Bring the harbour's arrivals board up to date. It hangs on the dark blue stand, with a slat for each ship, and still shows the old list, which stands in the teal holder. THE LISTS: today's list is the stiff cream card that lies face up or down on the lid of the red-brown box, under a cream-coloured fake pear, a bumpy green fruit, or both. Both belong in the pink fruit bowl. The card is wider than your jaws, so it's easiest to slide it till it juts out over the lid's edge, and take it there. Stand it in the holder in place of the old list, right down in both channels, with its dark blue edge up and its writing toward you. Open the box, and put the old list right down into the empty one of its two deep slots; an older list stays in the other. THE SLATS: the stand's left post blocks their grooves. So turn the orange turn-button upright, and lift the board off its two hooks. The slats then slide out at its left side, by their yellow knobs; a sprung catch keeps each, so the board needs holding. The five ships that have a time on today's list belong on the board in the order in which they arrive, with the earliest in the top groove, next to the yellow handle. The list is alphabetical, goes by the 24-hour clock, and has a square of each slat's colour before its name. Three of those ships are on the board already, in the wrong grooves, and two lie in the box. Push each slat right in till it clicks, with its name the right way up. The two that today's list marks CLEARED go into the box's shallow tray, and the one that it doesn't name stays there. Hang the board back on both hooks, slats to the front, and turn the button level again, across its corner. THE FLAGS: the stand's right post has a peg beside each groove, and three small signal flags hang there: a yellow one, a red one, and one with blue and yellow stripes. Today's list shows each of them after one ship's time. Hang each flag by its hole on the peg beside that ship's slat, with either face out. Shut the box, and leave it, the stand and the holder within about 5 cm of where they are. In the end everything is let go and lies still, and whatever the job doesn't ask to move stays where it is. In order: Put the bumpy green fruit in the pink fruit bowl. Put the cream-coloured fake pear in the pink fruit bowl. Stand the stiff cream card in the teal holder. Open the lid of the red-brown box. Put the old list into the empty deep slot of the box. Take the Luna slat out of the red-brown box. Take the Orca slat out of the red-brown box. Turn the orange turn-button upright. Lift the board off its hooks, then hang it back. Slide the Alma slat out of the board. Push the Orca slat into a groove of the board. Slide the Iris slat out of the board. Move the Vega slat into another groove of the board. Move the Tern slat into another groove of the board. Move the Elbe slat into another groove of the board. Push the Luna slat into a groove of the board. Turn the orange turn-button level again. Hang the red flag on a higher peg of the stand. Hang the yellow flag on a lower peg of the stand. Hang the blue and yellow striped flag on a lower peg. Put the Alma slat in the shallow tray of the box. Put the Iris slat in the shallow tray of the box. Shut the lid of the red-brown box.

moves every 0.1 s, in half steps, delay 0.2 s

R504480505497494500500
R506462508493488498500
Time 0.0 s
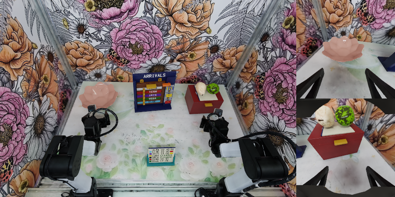C550 R597701383522533592598497478092 L431697389486524596599498514092

R512414527486470496500
R516370547480454496500
R513374562471440493500
R499414561459430492500
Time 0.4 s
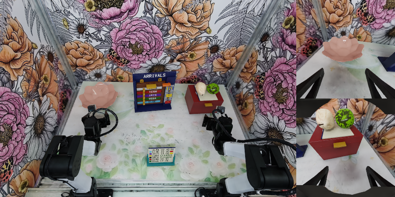C550 R601694386517536592599495484092 L431697389486524596599498514092

R485476557447426493500
R481514555441424495500
R483524557443426498500
R485512560449426499500
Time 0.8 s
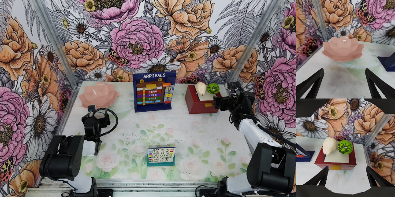C550 R608671401496544590599489510092 L431697389486524596599498514092

R487504559455428499500
R487502553456430501500
R484512524460442502500
R479520497463454505500
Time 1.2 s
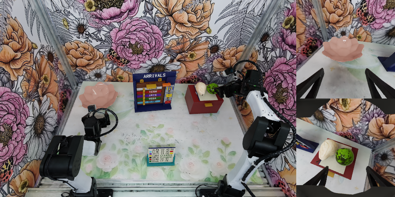C550 R611668418472561574590489543092 L431697389486524596599498514092

R472530464465468509500
R472526458474480509500
R475526455478488511500
R481516469485492510500
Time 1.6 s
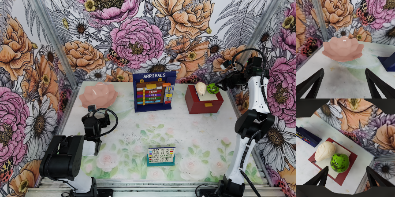C550 R612667425461569561579492561092 L431697389486524596599498514092

R485508479491494508500
R487504485494496508500
R492502491497498505500
R496500495
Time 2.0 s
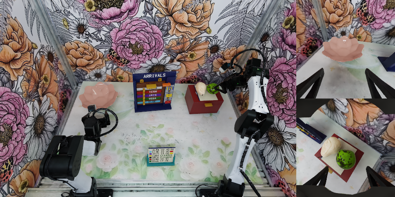C550 R611670422458572555577497563092 L431697389486524596599498514092

hold
hold
hold
hold
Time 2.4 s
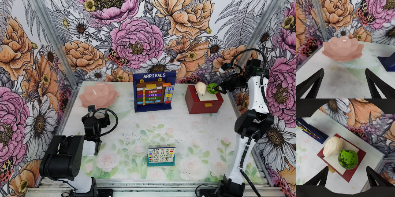C550 R609670421455572553577500564092 L431697389486524596599498514092

hold
R495516510
R488532520
R483548530
R483540538507500496500
R478530542510500497500
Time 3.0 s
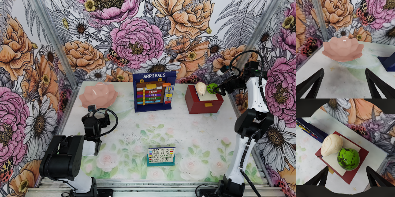C550 R610676421455573551577504564092 L431697389486524596599498514092

R477522541510500497500
R481516537509502495500
R485516531507502496500
R491514523
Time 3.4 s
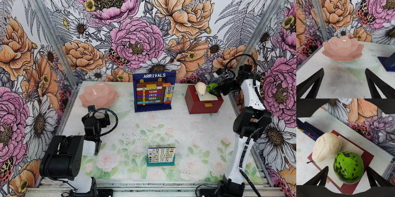C550 R607682425454572551576503565092 L431697389486524596599498514092

R496510517
R498506513
R498508510
R498508510
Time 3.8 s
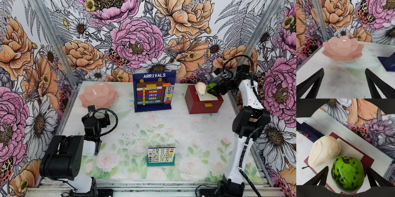C550 R605683427454571553576501565092 L431697389486524596599498514092

R496508508
R498510507
R498508507
R500510503
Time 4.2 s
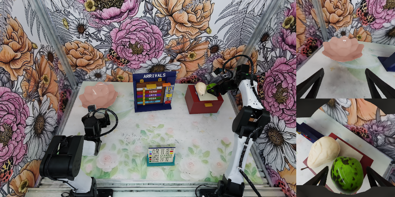C550 R605683428454571554576500565092 L431697389486524596599498514092

R501508502
R501508502
R500508500
R500506500
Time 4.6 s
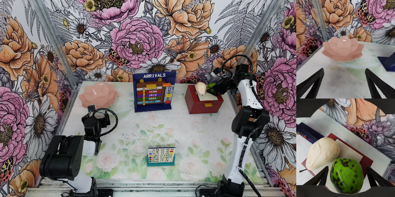C550 R605683428455572554577499564092 L431697389486524596599498514092

hold
hold
hold
hold
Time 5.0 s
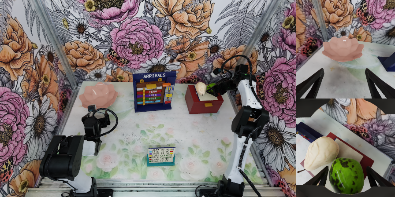C550 R605684428455572553577500564092 L431697389486524596599498514092

R500498500500500500495
R500498500500500500495
R500500500500500500494
R500498500500500500494
R500498500500500500494
R500498500500500500494
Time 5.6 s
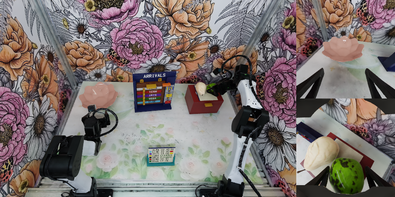C550 R605684428455572553577500564085 L431697389486524596599498514092

R500498500500500500494
R500498500500500500494
R500498500500500500494
R500496500500500500494
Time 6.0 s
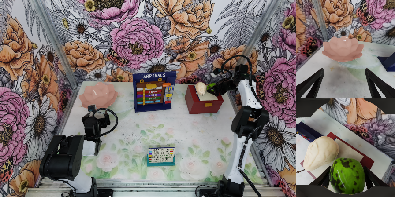C550 R605685428455572553577500564076 L431697389486524596599498514092

R500496500500500500494
R500496500500500500494
R500496500500500500495
R500496500500500500507
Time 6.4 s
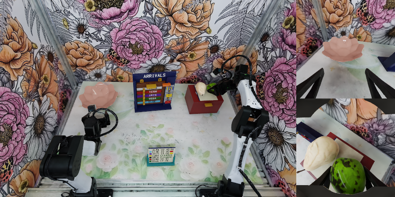C550 R605685428455572553577500564073 L431697389486524596599498514092

R503480497
R503466495
R494446490 L519492497497506490500
R483438480501498502500 L535486494493512480500
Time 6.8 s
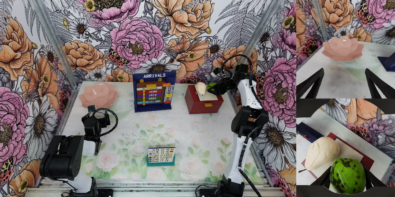C550 R605683428455572553577500564073 L431697389486524596599498514092

R445450460501494504500 L571466487487524454500
R408462444501490507500 L605446484481534432500
R365458428505484509500 L632438482474542417500
R344430433521482509500 L642448476468548409500
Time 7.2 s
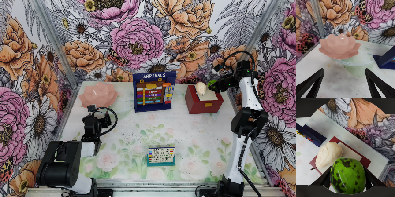C550 R604677427455572554576499565073 L434697387491528595599492512092

R340420439530482511500 L645466466459550406500
R345428440530484514500 L645472461455552404500
R348436445529486515500 L648460458457552403500
R347444444526486518500 L648438461461552402500
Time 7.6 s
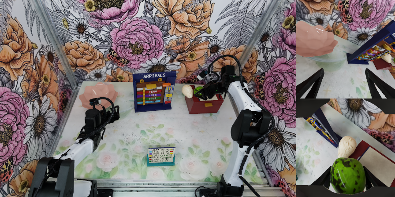C550 R576677412446571545568506573073 L456684385528533590585448493092

R346446442526486518500 L649426463464552402500
R346444439526486518500 L646422465466552401500
R350444441526488518500 L634420470471548407500
R353444441524490516500 L623412472477544412500
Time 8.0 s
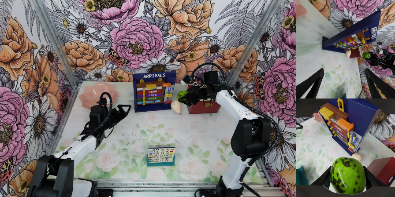C550 R550674400437565542559506580073 L479678379562529573550414491092

R371446450523494517500 L591412480487534429500
R386448455521496516500 L565416484496526443500
R424452473517500514500 L535428491503516463500
R453454485516504513500 L519442494509510477500
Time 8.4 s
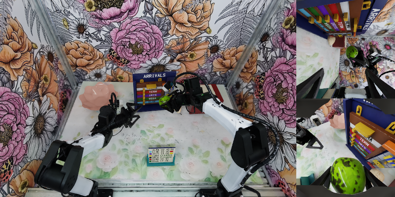C550 R524672389429559538550504587073 L496673375582512557513401501092

R483458499516506510500 L510456497510506487500
R500464503514506507500 L509466498509504492500
R508466504512506505500 L509474498508504494500
R506466500512504505500 L507476499507504496500
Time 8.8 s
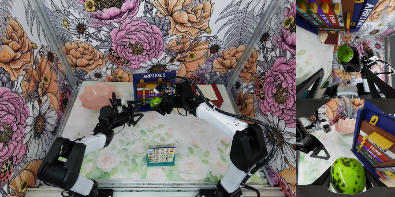C550 R515671386426556538548504587073 L499667374584503554502400501092

R506466500511504507500 L506480500507504496500
R504466499511502507500 L504486502506502498500
R504468499511502507500 L503494500
R503478500508502504500
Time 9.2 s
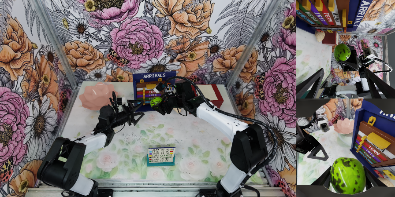C550 R515670386427555540550503587073 L499665374585499553500400499092

R503492500
hold
R500508500
R500506500
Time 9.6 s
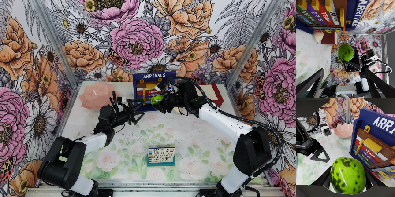C550 R516665386426551543550500586073 L500664374585498553500400498092

R500504500
R500504500
R500504500
R500504500
R500504500
R500504500
hold
L513500510
R500504500 L531500518
L555498534
R500504500 L569496547
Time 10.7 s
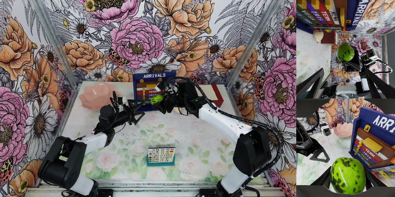C550 R516666386426551544551500586073 L501664374586499552500400498092

L570496551
L562498552500494500500
L543502542498492501500
L530504535498492501500
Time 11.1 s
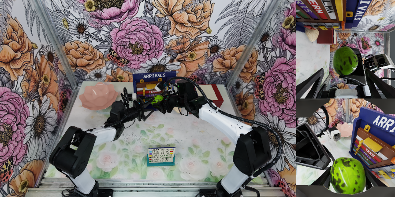C550 R516666386426551543551500586073 L512664379587498549499400497092

L519506526496492501500
L515506524497494503500
L508508519497494503500
L503508513497494503500
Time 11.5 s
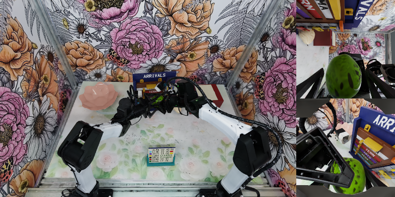C550 R516666386426551543551500586073 L520663384587497550499400496092

L499508508497496503495
L498508507497496503495
L498508507497496503494
L498508507497496503494
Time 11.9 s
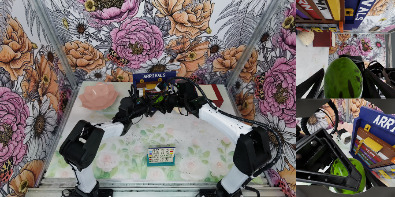C550 R516666386426551543551500586073 L521663385586497550499400497089

L497506505498498501494
L498504504498498501494
L500502503500498500494
L498500501500500500494
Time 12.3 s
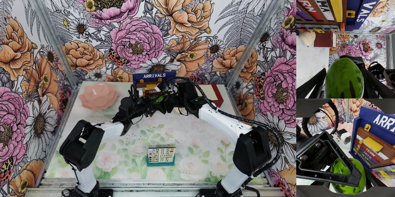C550 R516666386426552543551500586073 L520664385586499551500400498081

L498500501500500500494
L500498500500500500494
L500500500500500500494
L500500500500500500494
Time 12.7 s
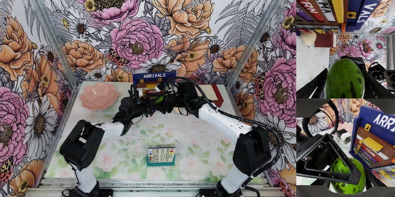C550 R516666386426552543551500586073 L520664386585499552500400498074

L499500498500500500494
L499498498502500499494
L499498498502500499494
L499498498502500499495
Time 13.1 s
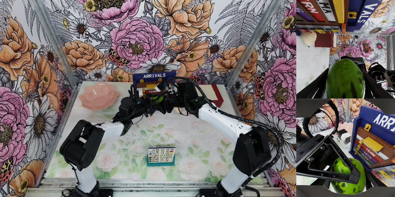C550 R516666386426552543551500586073 L520664386585499552500400499066

L499498498502500499507
hold
hold
hold
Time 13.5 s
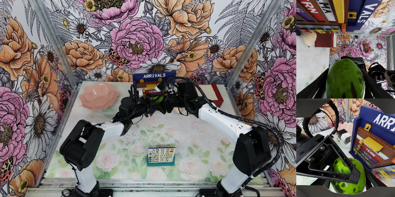C550 R516666386426552543551500586073 L520664386585499552500400499065

hold
R500498500500498500519
R500498500500498500519
R499498498500498500512
L500504500
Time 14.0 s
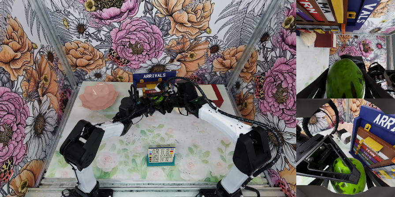C550 R516666386426552543550500586085 L520664386585498552499400498065

L500508500
L500508500
R515488496 L500508500
R528482490501502502500 L500508500
R555468475 L500506500
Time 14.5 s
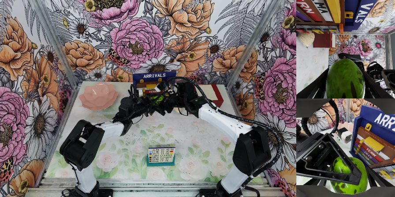C550 R516666386426552542550501587091 L520663386585497552499400497065

R578450462501506502500 L500506500
R600476473499528498495 L480508501496500508500
R609516492495550497495 L461510504497498515500
R609574523489572493494 L417514505497496531500
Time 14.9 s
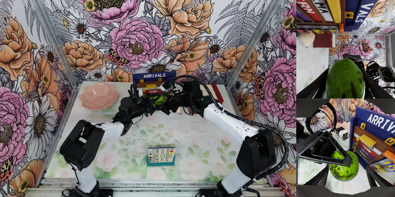C550 R523662384427551545552501585090 L520664386585498552499400497065

R611606553486590493494 L376506503502496543500
R612608573489600493494 L350496496506498553500
R614596582495604497500 L342504490505502561500
R600584583500590497500 L347520483499506567500
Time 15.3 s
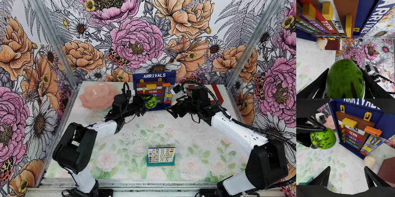C550 R538673385445559560575502566082 L506668389582512557513401501065

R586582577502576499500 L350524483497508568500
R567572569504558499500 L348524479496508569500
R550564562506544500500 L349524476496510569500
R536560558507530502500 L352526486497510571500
